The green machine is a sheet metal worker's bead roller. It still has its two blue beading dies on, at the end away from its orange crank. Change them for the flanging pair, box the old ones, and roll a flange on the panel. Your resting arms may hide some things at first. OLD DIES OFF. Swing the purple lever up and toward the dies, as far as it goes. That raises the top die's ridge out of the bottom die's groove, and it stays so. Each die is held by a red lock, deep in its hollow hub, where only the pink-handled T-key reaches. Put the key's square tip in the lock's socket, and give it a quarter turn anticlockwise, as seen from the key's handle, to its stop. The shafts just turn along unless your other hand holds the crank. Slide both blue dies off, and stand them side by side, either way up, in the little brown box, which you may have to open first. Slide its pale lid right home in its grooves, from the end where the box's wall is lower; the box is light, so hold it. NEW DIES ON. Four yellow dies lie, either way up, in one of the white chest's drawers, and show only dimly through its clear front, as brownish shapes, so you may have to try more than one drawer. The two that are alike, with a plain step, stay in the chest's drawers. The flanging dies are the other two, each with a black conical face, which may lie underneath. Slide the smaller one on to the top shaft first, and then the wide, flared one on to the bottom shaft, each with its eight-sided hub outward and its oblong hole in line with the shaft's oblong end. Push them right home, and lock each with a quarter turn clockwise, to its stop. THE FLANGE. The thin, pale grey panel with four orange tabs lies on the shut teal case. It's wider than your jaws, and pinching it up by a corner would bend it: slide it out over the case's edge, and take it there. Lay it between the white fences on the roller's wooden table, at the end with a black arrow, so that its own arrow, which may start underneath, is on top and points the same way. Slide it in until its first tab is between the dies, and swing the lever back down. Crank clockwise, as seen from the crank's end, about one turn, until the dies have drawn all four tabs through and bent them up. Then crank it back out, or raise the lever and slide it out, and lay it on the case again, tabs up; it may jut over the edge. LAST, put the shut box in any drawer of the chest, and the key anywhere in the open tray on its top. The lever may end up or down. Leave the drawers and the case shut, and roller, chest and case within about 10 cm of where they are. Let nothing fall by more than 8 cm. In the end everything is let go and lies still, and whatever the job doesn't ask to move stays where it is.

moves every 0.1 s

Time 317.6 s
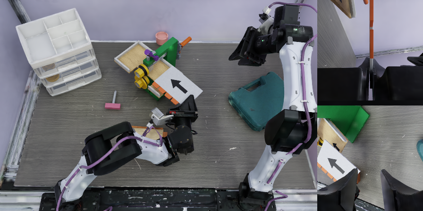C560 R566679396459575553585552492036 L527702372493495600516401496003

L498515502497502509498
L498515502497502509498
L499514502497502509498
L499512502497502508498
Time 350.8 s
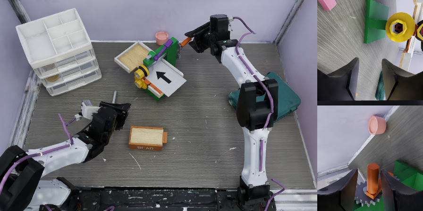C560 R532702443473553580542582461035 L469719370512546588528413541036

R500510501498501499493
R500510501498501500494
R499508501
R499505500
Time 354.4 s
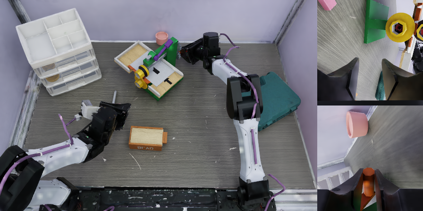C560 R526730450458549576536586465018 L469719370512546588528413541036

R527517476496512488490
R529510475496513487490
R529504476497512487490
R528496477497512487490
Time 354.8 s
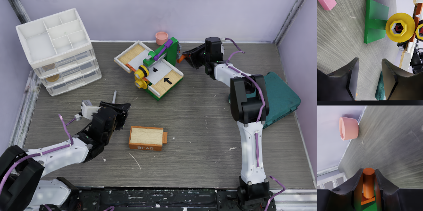C560 R532731445469552580540583461017 L469719370512546588528413541036

R527490478498511488490
R525482480499511489490
R524475481500510489490
R521468484501509490490
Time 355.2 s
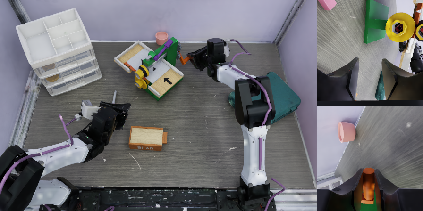C560 R536727440479554582543580458017 L469719370512546588528413541036

R518462487502508492490
R513456491503506494490
R509450494504505495490
R504444498505503498490
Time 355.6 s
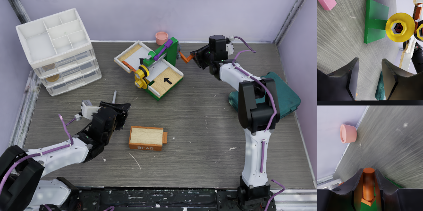C560 R539721438484556582545577456017 L469719370512546588528413541036

R499439502507502500490
R491429508510499503490
R484418514514497507490
R484423514515497508490
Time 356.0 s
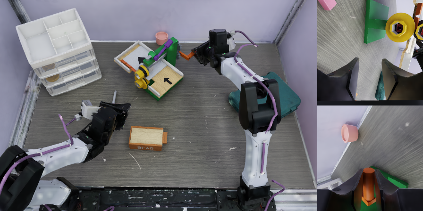C560 R539715438486559579548574454017 L469719370512546588528413541036

R485429514516498509490
R481433515517497510490
R479437516516495510490
R482450513513495508490
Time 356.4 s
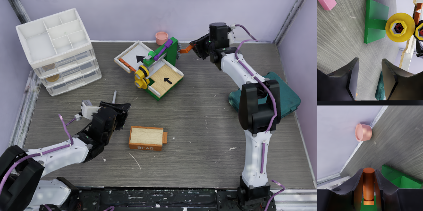C560 R537708440483555582545578457017 L469719370512546588528413541036

R487464509509496506490
R491474505506496504490
R492477504505496504490
R493480503504496504490
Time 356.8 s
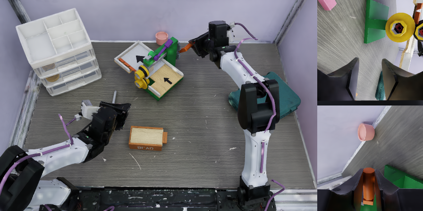C560 R536707441482555582545578457017 L469719370512546588528413541036

R494483502504497504490
R495486501503497503490
R496488501503497503490
R497491500502498502490
R498494499501498502490
R498494499501498502490
R498493499501498502490
R498493499501498502490
R498493499501498502490
R498493499501498502490
R498494499501498502490
R498493499501498502490
R498494499501498502490
R498494499501498502490
R497494499501498502490
R497494499501498502490
R496494499501498502490
R496494499501498502490
R503507493499500499490
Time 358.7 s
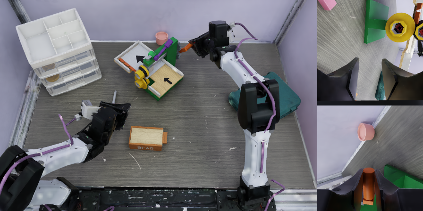C560 R536707441482555582545579457017 L469719370512546588528413541036

R510519487497502496490
R512522485496503495490
R516534482493504493490
R517543480491506491490
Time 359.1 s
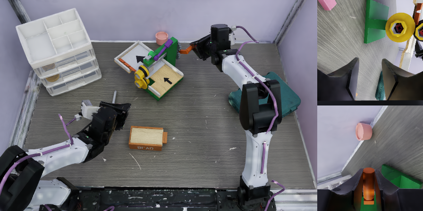C560 R538710439481554582544579458017 L469719370512546588528413541036

R519549478490506490490
R515553479490506490490
R511553482490505491490
R505551487492503493490
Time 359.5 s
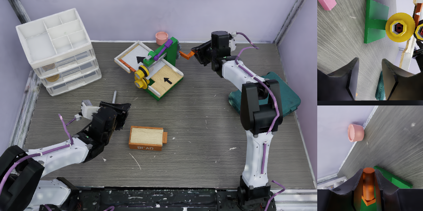C560 R539716438483554582544579458017 L469719370512546588528413541036

R501551491492502495490
R496554496493500497490
R492557501494499498490
R485557507495497501490
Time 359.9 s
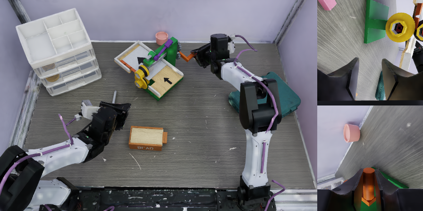C560 R539721438482555582545579457017 L469719370512546588528413541036

R479551512497495504490
R475537517499493506490
R474525518500493507490
R472514520501492508490
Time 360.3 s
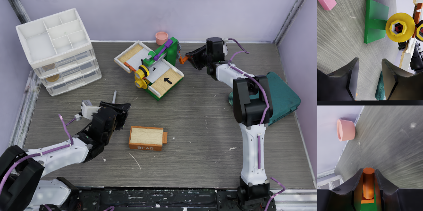C560 R534730443473554580542581460017 L469719370512546588528413541036

R470506522502491509490
R469497523503491509490
R469489524504491509490
R471480522505492509490
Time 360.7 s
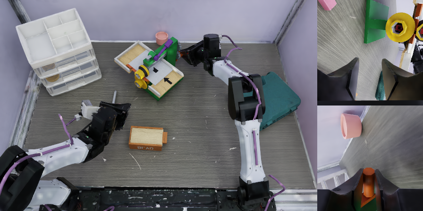C560 R527731449461551576539584463017 L469719370512546588528413541036

R472473523506492509490
R474465521507493509490
R476459520507493508490
R480454516507495507490
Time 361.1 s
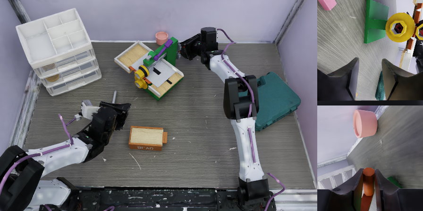C560 R521726454453548574535587466017 L469719370512546588528413541036

R484450513507495506490
R489445509508497505490
R494444505507497504490
R500457501505499501490
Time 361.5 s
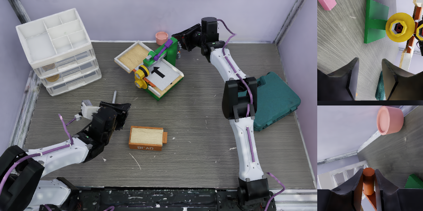C560 R519715457448544574532590469017 L469719370512546588528413541036

R503459500505501499490
R507462496504503497490
R511462492502505496490
R517461487501508494490
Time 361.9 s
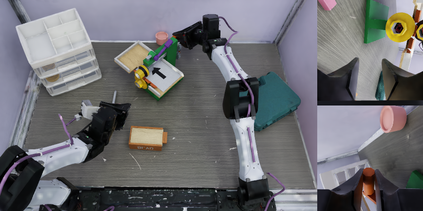C560 R520710455449545573533589469017 L469719370512546588528413541036

R522464483500510491490
R525475481499513489490 L512493502504502499500
R525484481499514488490 L524487503508503498500
R527492480498515487490 L534482504511504496500
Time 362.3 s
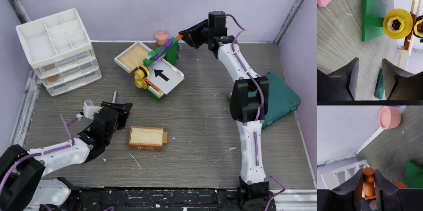C560 R526704449457549576537586465017 L473718369515544589528412538036

R528499479497515486490 L540478505513503496500
R528507479497515485490 L540472507515502494514
R528512478497515485490 L540466507516501492514
R528519477496515485490 L539465504516500491510
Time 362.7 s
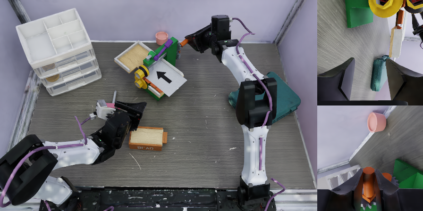C560 R533705443469554578541582460017 L485715368522534591527408528049

R528525477496514485490 L539466501516500490500
R525530479496513486490 L538468498515500490500
R523533480496512487490 L538469496514500489500
R520537481495511488490 L536469493513500488500
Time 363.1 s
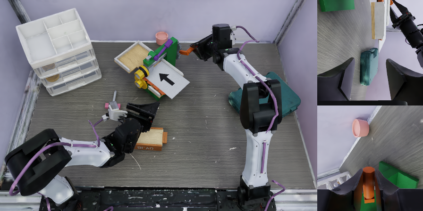C560 R538711438478557580545578457017 L498709365528522593520403516049

R517541481494510489490 L536468490513500488500
R514545483493508490490 L537472493512497487500
R511547484493507491490 L538476497511495487500
R508541487493506492490 L536484511509490489500
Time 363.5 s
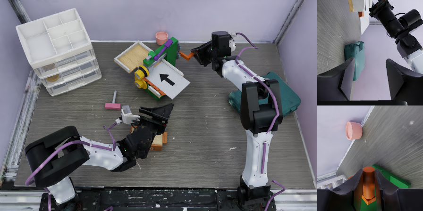C560 R539717437481555581545579457017 L510705362531509595510401507049

R505539490494505493490 L531490522508487491500
R503532493495504494490 L524498531506483493500
R501527496496504494490 L519506534504482495500
R502522497497504494490 L514514533503482496500
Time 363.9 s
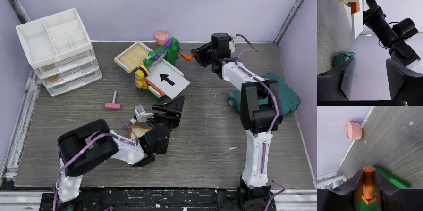C560 R539718437481554582544579458017 L520705371518503598503400502049

R502518498498504494490 L510517531502483497500
R502517498498504495490 L504514523502487498500
R502517498498504495490 L497508520501489499500
R502517498498504494490 L491502520501491499500
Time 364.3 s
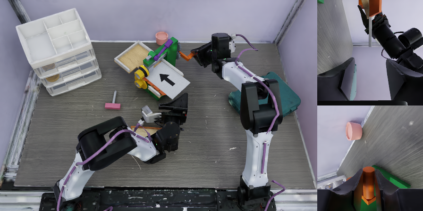C560 R539718437481554582544579458017 L522710376508501600500400501049

R502517498498505494490 L491499518501493499500
R502517498498505494490 L490501519501493500500
R502517498498504495490 L490505517500494501500
R502516498498504495490 L492505515500495501500
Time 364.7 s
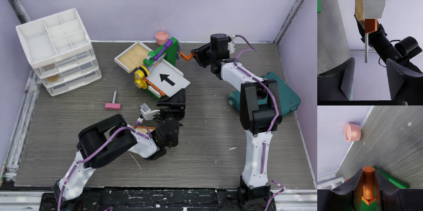C560 R539718437483554582545579457017 L520709380503500600498400500049

R502514498497503496490 L494504512500496501500
R502513498497502497490 L494504512500497501500
R502511498497501498490 L495503512500497501500
R502508498 L494504513500496502500
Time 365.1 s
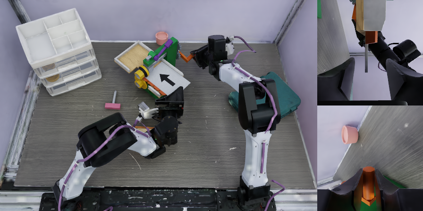C560 R539720437486555583546578456017 L518709382500500600498400500049

R502506498 L494504514500496502500
R503505498 L495505512500497502500
R502505498 L496505510500497502500
R502505498 L498505508499498502500
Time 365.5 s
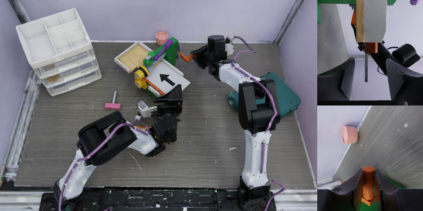C560 R539720437486555583546577456017 L517709384499499600497400499049

R502504498 L499504506
R502504498 L499504506
R502504498 L499504506
R502504498 L499505506
R502504498 L499505505499498502500
R502504498 L499507503499499503500
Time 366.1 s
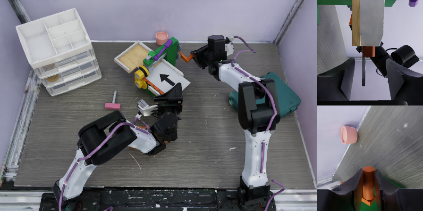C560 R539721437487555582546577456017 L517709386498499600497400499049

R502503498 L499507501499499503500
R502502498 L499504500
R502502498
R502502498
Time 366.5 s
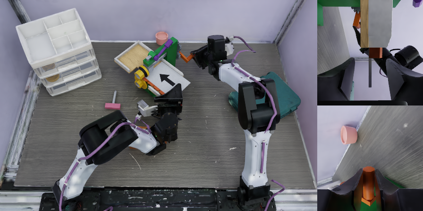C560 R539721437487555582546577456017 L517710386497500600499400500049

R502502498
R501502498
R501502498
R501502498
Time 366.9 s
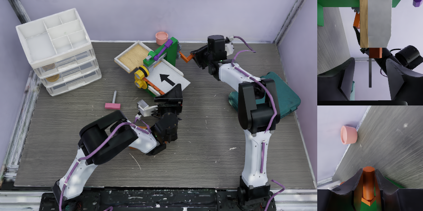C560 R539721437487555582546577456017 L517710386497500600500400500049

R501502498
R501502498
R501502498
R501502498499500500514 L500499500500500499485
R500502498499499500507 L500499500500500499485
R500502498499499500505 L500499500500500499489
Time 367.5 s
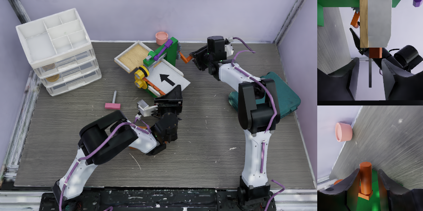C560 R538723436486558580547575454026 L517710386497500600500400500035

R500495504
R500495504503501500500
R501495504503501500500
R501495504503501500500
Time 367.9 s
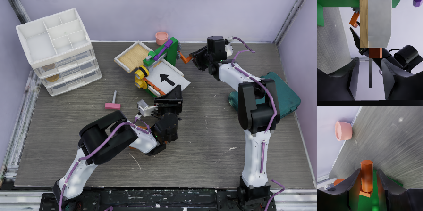C560 R538723436485558580547575454024 L517710386497500600500400500035

R502495504503501500526 L500500500500500499484
R501495504503501500526 L500499500500500499484
R500493505504501501519 L500499500500500500489
R500486510506502501500
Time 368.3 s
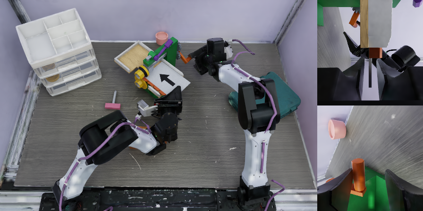C560 R539725434486561578548573452049 L517710386497500600499400500020

R499485511507502501500
R499485510506501501500
R499487509506501502500
R502482496504501502500 L500500500500500500481
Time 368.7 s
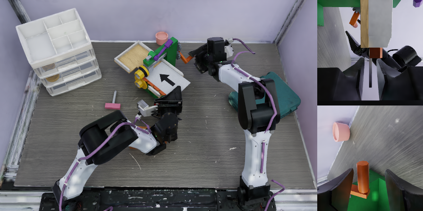C560 R539724435486558580548575454049 L517710386497500600499400500015

R503476483503500502500 L500500500500500500481
R507472470501500500500 L500499500500500500490
R510461463500501500500
R517456465499501498500 L505498495
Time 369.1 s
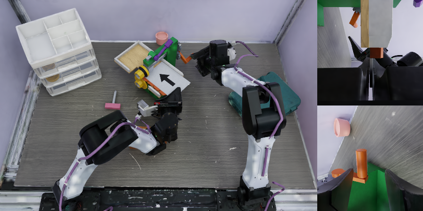C560 R540719429486558581547575454049 L517710386497500600500400500003

R525461466495502495500 L509497490
R532472466491503493500 L513496486501501500498
R537482463488504491500 L515494483
R537485461486504490500 L520492479
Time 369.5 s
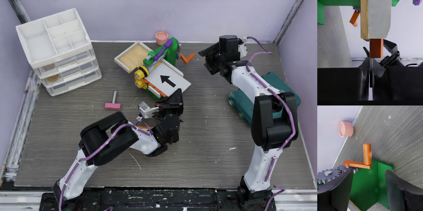C560 R548709422492561579549571450049 L518710384496500600500400500003

R536483460486503490500 L523489477502501501498
R535479461487503490500 L525485477503501501498
R535474462488503490500 L525483477503501502498
R535471462489503491500 L529485475503503502498
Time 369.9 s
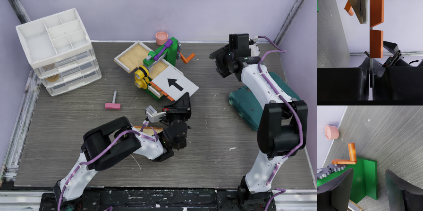C560 R558705414500569572552561441049 L525707377497499600501400499003

R535471461488503491500 L533488472503505502498
R535473460488503491500 L537493470502510502498
R535474459487503490500 L540497469502513502498
R535476457487503490500 L540501475501519502498
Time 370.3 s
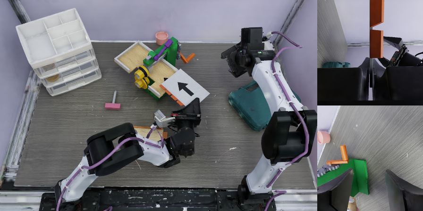C560 R568697407508575566554552434049 L533704370504497600502400497003

R535476456487503490500 L541504480501524502498
R535475456487503490500 L540506486501528501498
R534475456487503491500 L540507488500531500498
R524481464489502493500 L538508490499532499498
